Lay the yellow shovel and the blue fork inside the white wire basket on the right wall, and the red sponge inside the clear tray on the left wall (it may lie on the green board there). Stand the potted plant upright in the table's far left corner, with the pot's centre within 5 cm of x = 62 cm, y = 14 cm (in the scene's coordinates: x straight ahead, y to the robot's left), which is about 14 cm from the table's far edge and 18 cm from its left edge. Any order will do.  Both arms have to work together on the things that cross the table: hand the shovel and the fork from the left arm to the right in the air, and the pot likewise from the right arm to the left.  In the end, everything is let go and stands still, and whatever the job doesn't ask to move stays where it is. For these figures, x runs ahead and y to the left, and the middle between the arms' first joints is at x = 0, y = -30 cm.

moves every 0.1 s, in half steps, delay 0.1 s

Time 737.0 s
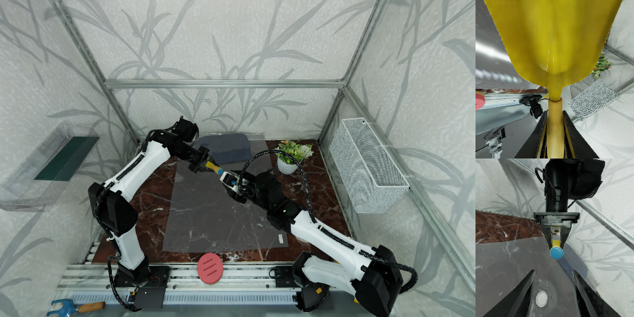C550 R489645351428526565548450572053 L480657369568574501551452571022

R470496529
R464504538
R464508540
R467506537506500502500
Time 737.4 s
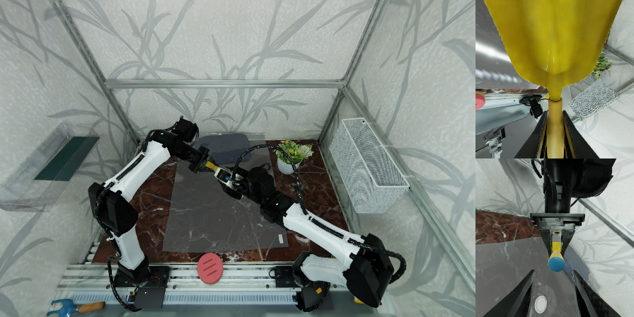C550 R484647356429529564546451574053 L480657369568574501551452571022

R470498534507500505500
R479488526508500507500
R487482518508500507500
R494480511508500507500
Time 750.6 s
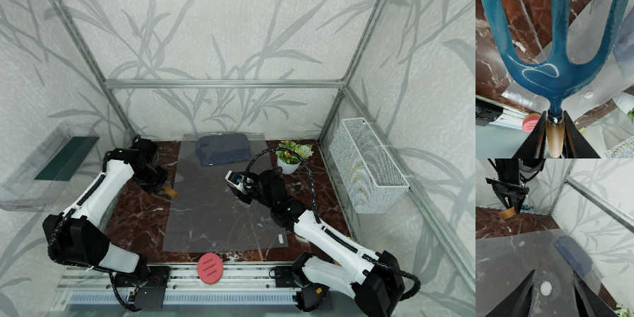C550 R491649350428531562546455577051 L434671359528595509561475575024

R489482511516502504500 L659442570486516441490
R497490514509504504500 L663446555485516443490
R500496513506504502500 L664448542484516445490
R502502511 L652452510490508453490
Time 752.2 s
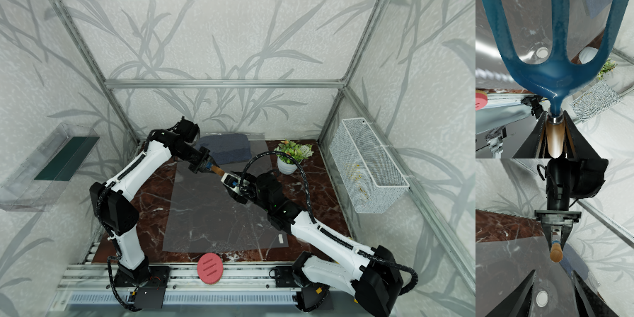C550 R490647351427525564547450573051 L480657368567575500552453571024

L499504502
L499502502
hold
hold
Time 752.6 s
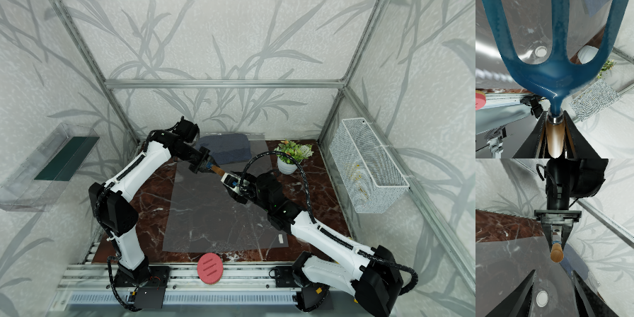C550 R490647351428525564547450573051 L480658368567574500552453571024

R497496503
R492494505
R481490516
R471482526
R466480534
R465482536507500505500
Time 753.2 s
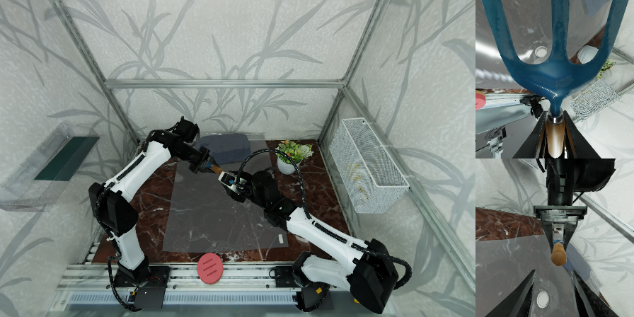C550 R486649355428529563546451574051 L480658368567574500552453571024

R468486535507500505500
R468486533507500505500
R476478525508500507500
R483472517508500507500
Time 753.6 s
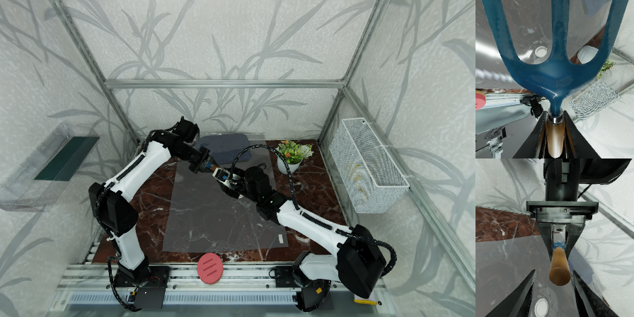C550 R482652360428530563545451575051 L480658368567574500552453571024

R490470509508500507500
R493470506508500507500
R494474504507500505500
R494476504505500504500
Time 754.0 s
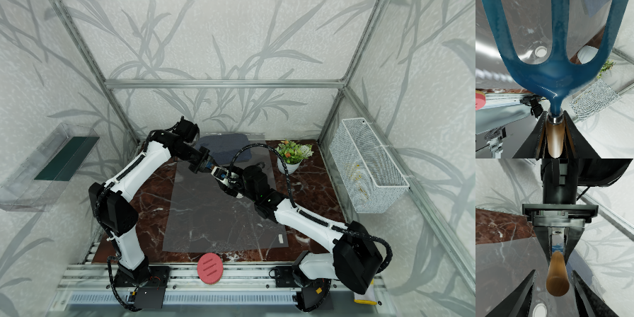C550 R481651360428528564546451574051 L480658368567574500552453571024

R495480502
R497480503
R497484503
R497490501
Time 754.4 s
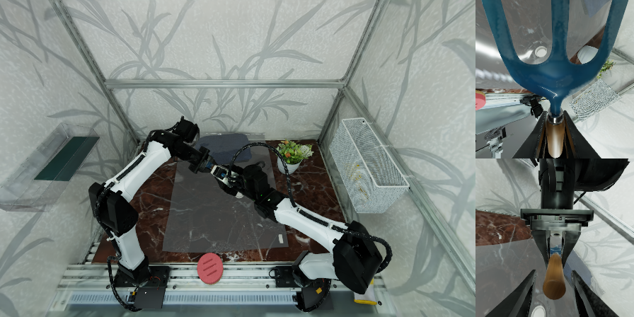C550 R481650361428527564547450573051 L480658368567574500552453571024

R499494502
hold
hold
hold
R498500499500500500460
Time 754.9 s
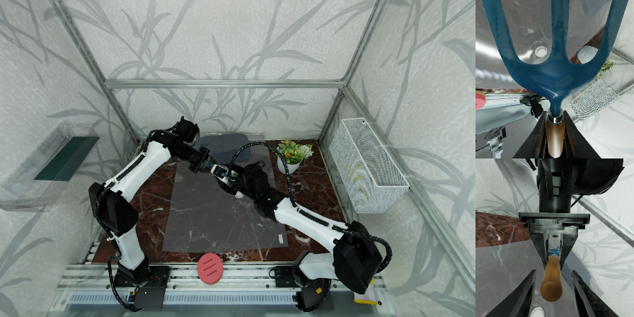C550 R481649361428526564547450573051 L480658368567574500552453571024

R500500500500500500460
R500500500500500500468
R502498501502500501478
R500498500502500501478
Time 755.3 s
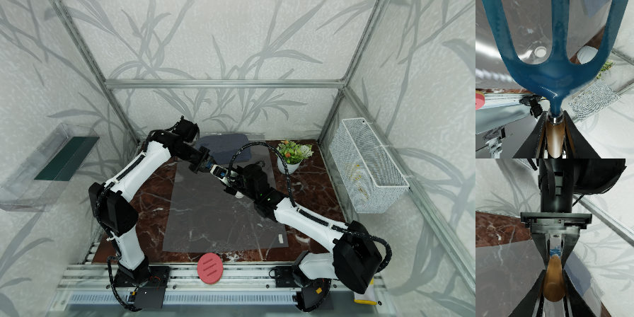C550 R480649361428526564547450573024 L480658369567574501552453571024

R500498500500500500478
L498502499499502502519
L498502499499502502519
L498502499499502502517
hold
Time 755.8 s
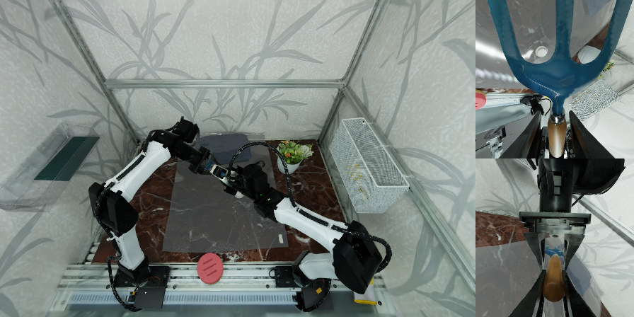C550 R480649361428526564547450573024 L480658368567574500552453571041

L500500504
L502500505
R514490497 L490490505
R531484492 L478480502
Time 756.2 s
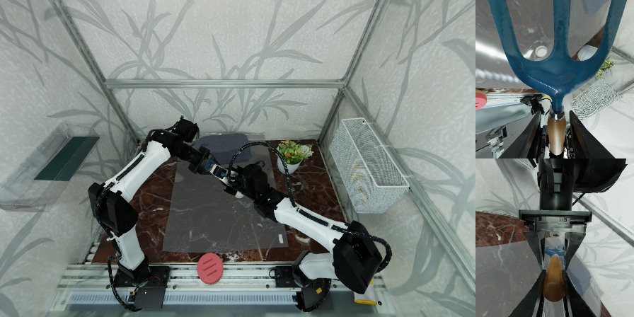C550 R480649361428526564547450573024 L480657368567574500553453571041

R566464484501502503490 L445464494
R596444478 L418456484
R622430477499514515490 L406474460499508502500
R629438480493524519490 L406486437504518500500
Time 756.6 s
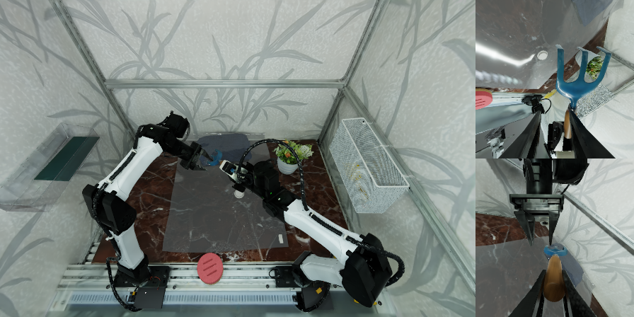C550 R492641361431522569552449569024 L470652370566575503551452571041

R634446490483536528490 L449506419518542503506
R637448500478544535490 L490524417528560504506
R643442507476552540490 L524538426537574505507
R647426508479556545490 L536546428540582507505
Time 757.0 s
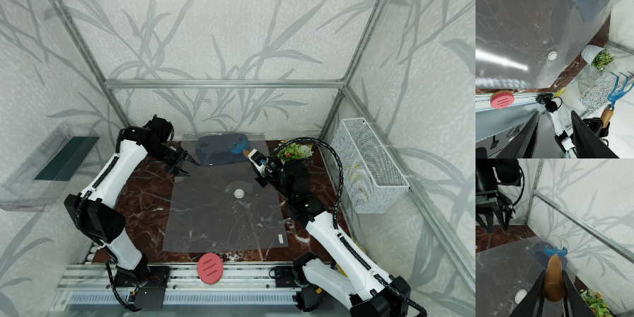C550 R514627361444514581571458556024 L461652361564577499563448558047

R653418508481558546490 L534544432545584504507
R655420509482560549490 L530540437550584504505
R653430508480558548490 L523538438552584503507
R651438508478558547490 L522540440553584501505
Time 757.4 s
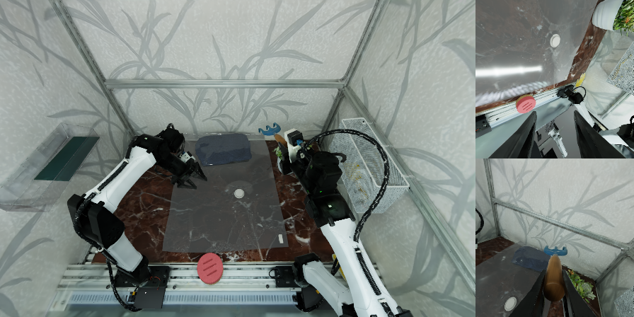C550 R543608364474507596595481526024 L467660349558580487581443512056

R652450504475552538490 L518542441551584500507
R654460498472546530490 L515544442549584499500
R656478494466538522490 L514544441548586497506
R647486489461530518490 L514544441547586494500
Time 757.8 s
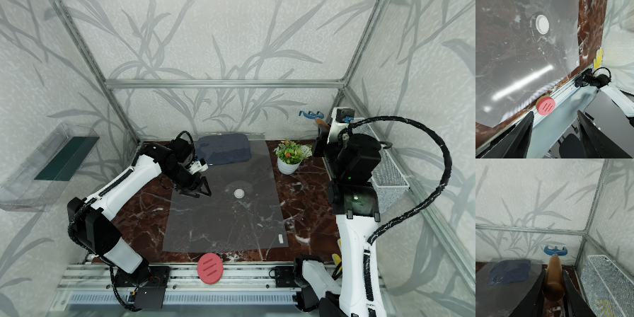C550 R569594364504509600600494497024 L470665339553583483578444471063

R635496489465520515490 L510544440547588494507
R626506489467512513490 L507542441545588493505
R614524492474500512490 L503542441544588491506
R608526496481490510490 L501544441542588490500
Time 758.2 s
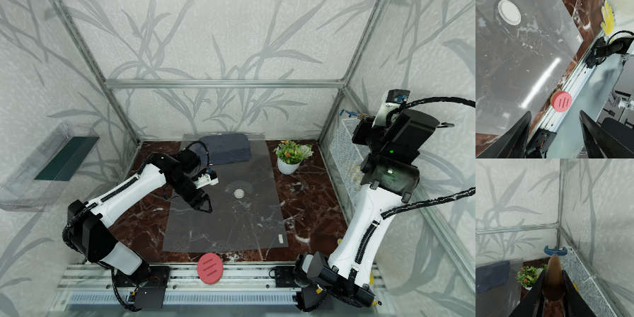C550 R599588364524522595597498476024 L471672329546586478556453432071

R575530500488484508490 L497544439540590489507
R545524506493480508490 L497544439540590489505
R505516504496482505490 L494544442538590489507
R484502503499484502490 L490546441537590488505
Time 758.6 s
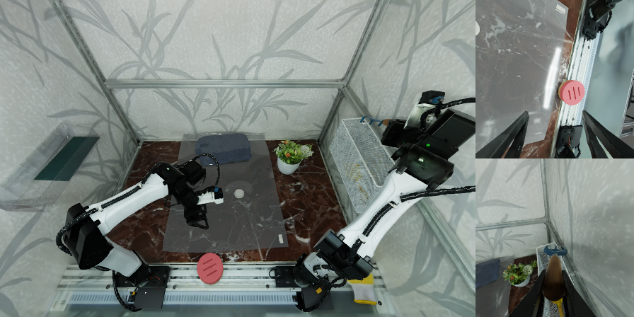C550 R616592363522529593597501476024 L470679318538589475513468406079

R481502499501488503490 L488544442535590487506
R484504498501490503490 L485546443533592487500
R488506498499492502490 L483544442531592486506
R491506496499494502490 L481546444529592485505
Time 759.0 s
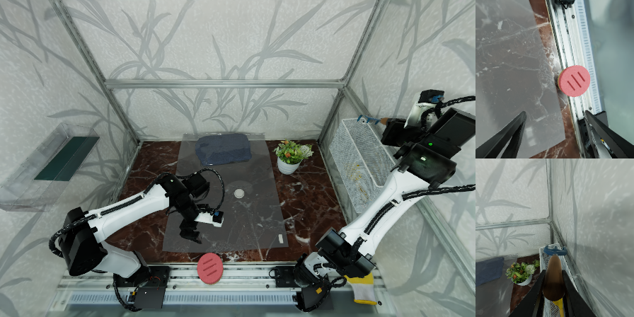C550 R615591364520529594598500479024 L468685310532591473474481405086

R493506497 L478544445526592486507
R493506497 L475544446525590486505
R494506498 L478538456519576488500
R496506499 L481530465516560491500
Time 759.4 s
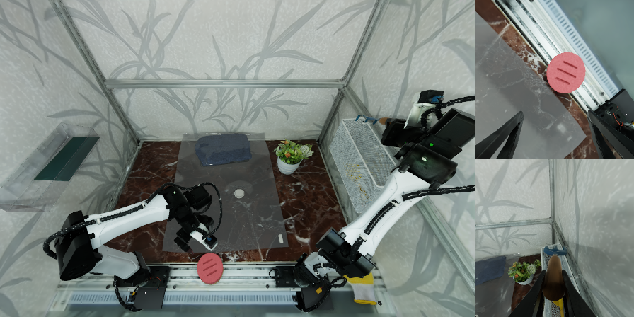C550 R614591364517529594598501482024 L464692302525593472431496427093

R499504497 L487520478511538493500
L491514484506522496500
L492510486501512498500
L492508486500506500500
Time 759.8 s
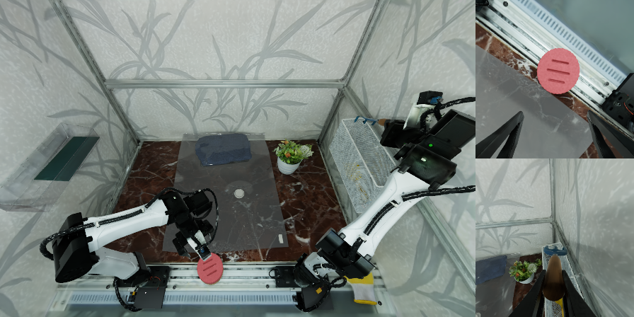C550 R614592363517529594598501482024 L463694301524593473421503438093

L492508486
L490508486
L492508488
L496504492
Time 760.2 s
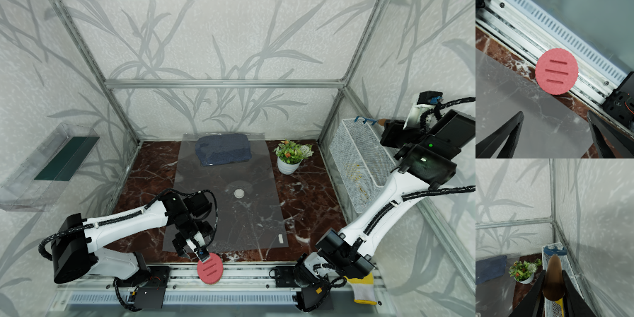C550 R614592363517529594598501482024 L463694300524593473421503439093

L500502496
hold
hold
hold
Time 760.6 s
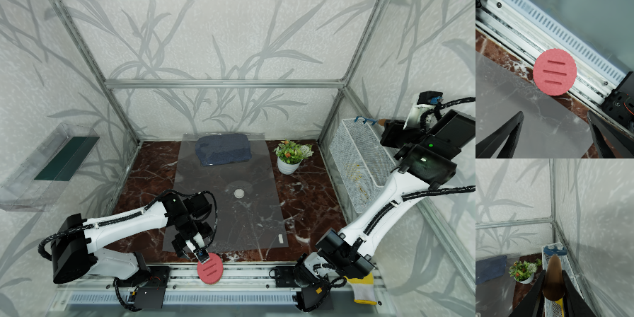C550 R614592363517529594598501482024 L462695299523593473420502440093

R501508503497500501490 L501504496494500498500
R500516504 L505510491493500497500
R502540511488498504490 L513522482486500491500
R503556520483498506490 L523530472480500486500
R508570531474498507490 L529538468476500485500
R512588541465500508490 L535538468475500482500
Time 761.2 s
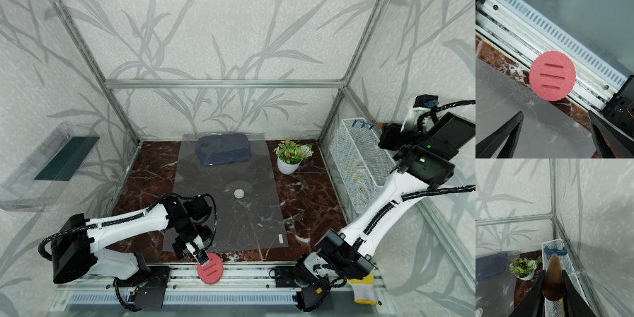C550 R613596364516533593598502482024 L463698297525591468420501440093

R518600549458500510490 L537542469480500484500
R518594548456502509490 L537542471485500488500
R514582542457502505490 L535540475491498490500
R512576537459502506490 L533538480492496493500
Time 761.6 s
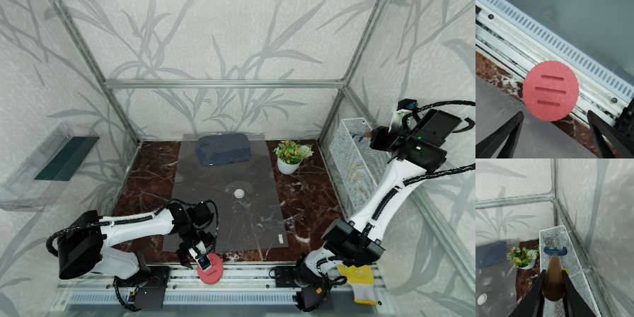C550 R615610371512551585599504484024 L466705292529587461419501441093

R511574532462502505490 L528534483493496495500
R510574529464504506490 L526530486493496495500
R506568524468502505490 L522526487495496496500
R504558518473502503490 L518526485494496498500
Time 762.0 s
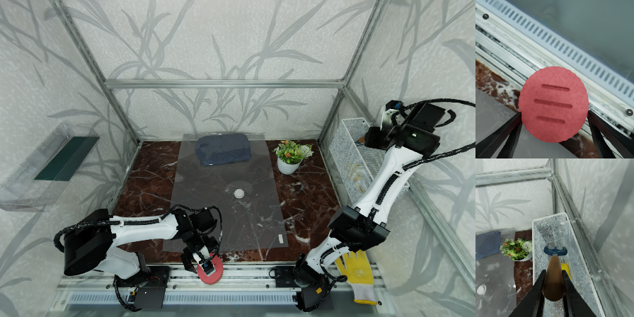C550 R617621377510567574598504483024 L469711290531587461420503441093

R503542514480502501490 L515522489494496500500
R502530511487500501490 L512518490494498500500
R501518509491500501490 L509512493494498500500
R501514509 L505508493494498500500
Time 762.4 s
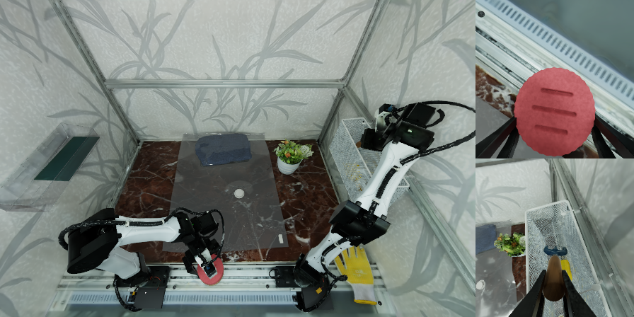C550 R617626378510572569598504482024 L470713289532586461420503440093

R499510508 L504506495494498500500
R498510510 L502506494493498502500
R498508510 L502504494493498502500
R500508511 L501502496
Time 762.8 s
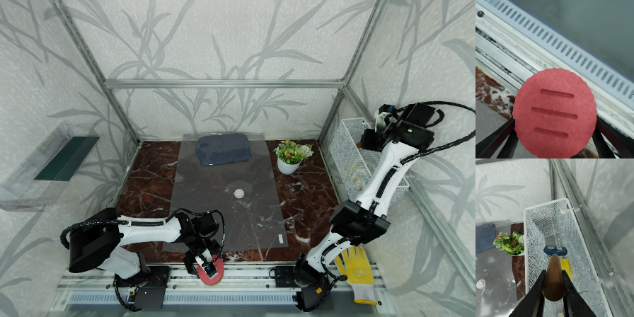C550 R617626378510572568598504481024 L470714288532586460420502440093

R498508510
R500508506
R499504502
hold
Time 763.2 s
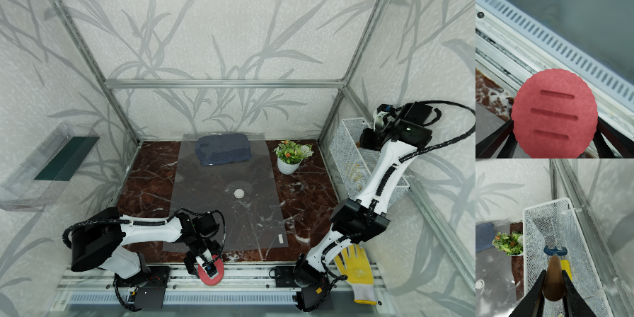C550 R617627379510573567598503482024 L471714288532585459420501440093

hold
hold
R498500499500500500514 L502500501503500499494
R498500499500500500514 L502500501503500499494
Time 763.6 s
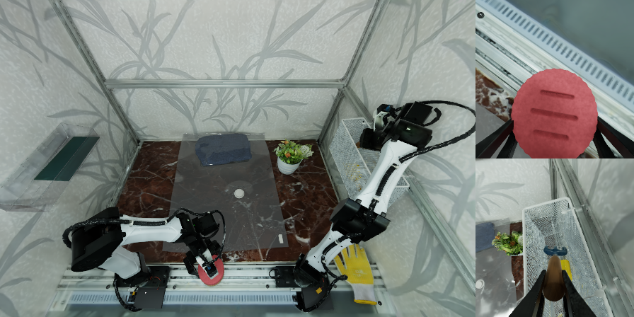C550 R617627379510574567598503482024 L471714288532585459420501440092

R498500499500500500513 L502500501503500499488
L499500502502500501488
L499500502502500501488
L499500502502500501494
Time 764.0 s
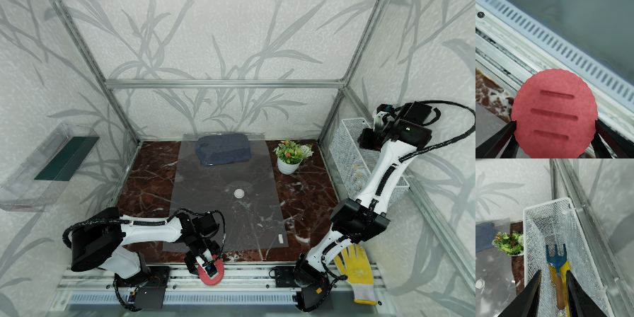C550 R617627379510574567598503482036 L471714288532585459420501439086

L499500502502500501494
R500492496504500500500 L499482502502500501494
R500484494507500498500 L499466502502500501504
R494462487514500497500 L500428504
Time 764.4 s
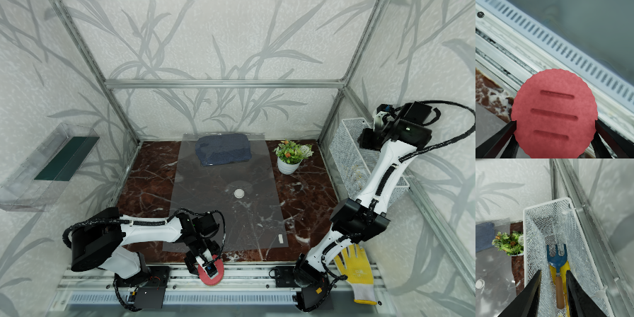C550 R617627379510574567598503482036 L470714288532585459420500439086

R485438482521500495500 L504396506
R450422475528498493500 L504390529507484505500
R420418474531496492500 L497404548508468512500
R383450482527492495500 L486428578512444524500
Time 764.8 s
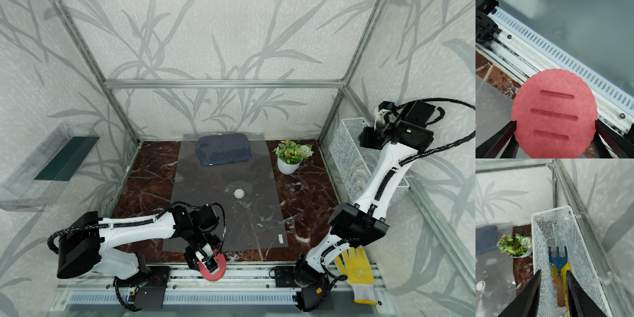C550 R612620375511568573599502483036 L474697291537585463423505436086

R360474497526488495500 L481442606517424530500
R368520506518490498495 L475444623519412529500
R389546512513496499495 L473440629522408526500
R432582515507508498500 L464436630525404520500
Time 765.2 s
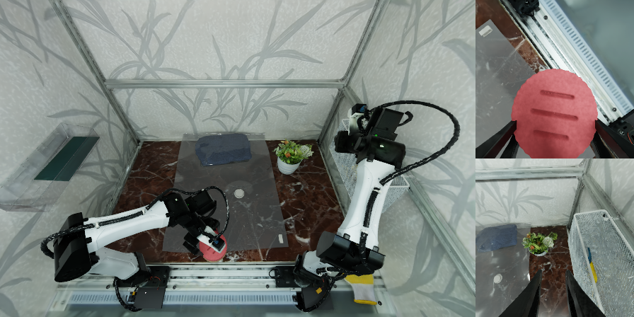C550 R588621374503562578600502495034 L473690305536591480448503415086

R464606516503518499500 L459430628525404518500
R491624518501528498500 L448424626526402512500
R502630518501532498500 L441418623526400510500
R504626518503532497500 L431414615528400506500
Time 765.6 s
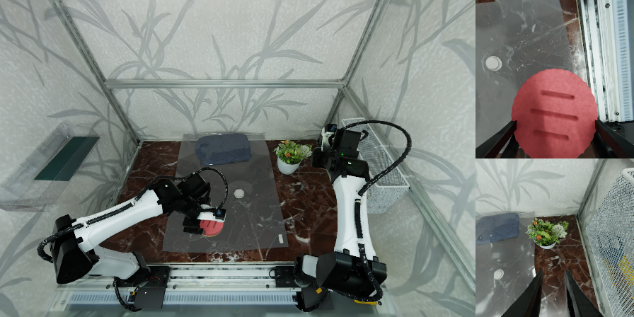C550 R577644374503568573600502493032 L469681323532595506491509401086

R506620517505532498500 L427410609528400504500
R508582518508528496500 L416406603530400500500
R513550518511524498500 L411404599531400497500
R516508519514518497500 L402400589533400493500
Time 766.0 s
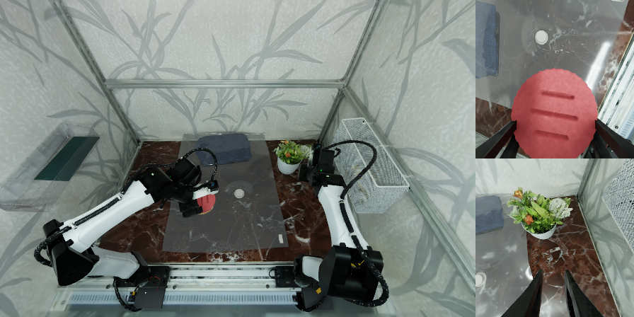C550 R574668374512572568599500483032 L460668340521593532542521412086

R516498515511514498500 L396396583535400492500
R511494511509510499500 L391392574536400490500
R508498507507508498500 L387390567538400489500
R507502505504506500500 L381388556541402488500
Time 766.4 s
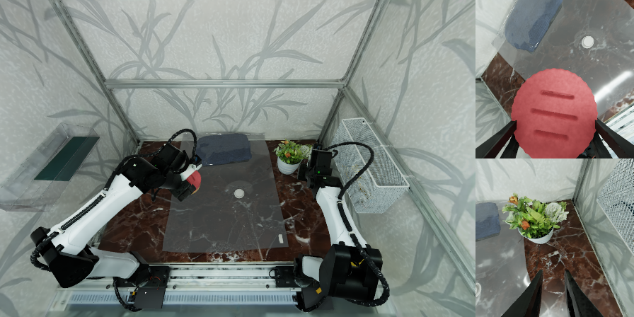C550 R575667375515569571598500479032 L447654352506586550578528444086

R508504501503506499500 L376386545544402486500
R506504500 L370384533546404485500
R504502500 L367380525549404484500
L365380511551404483500
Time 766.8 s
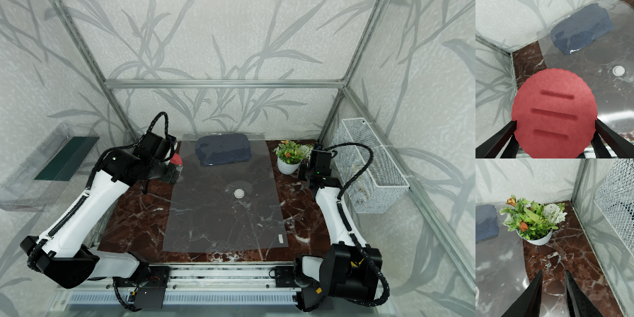C550 R576667376517568571597500477032 L431640359487577563596526488086

L364380503553404484500
L363382489556406482500
L361382478555408484500
L350390467549414489500
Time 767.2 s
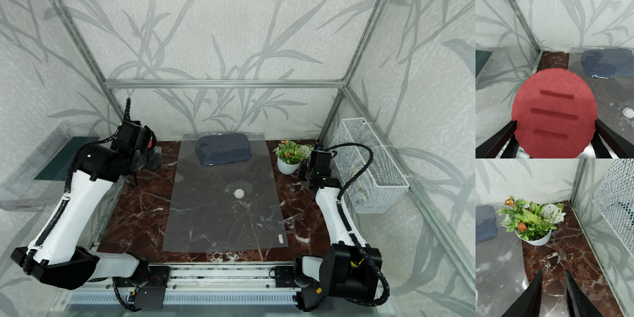C550 R576667376517568571597500477032 L416627361468566568594516529086

L341396462541418494500
L329410455527424502500
L327422454517432506500
L329446461509440505500
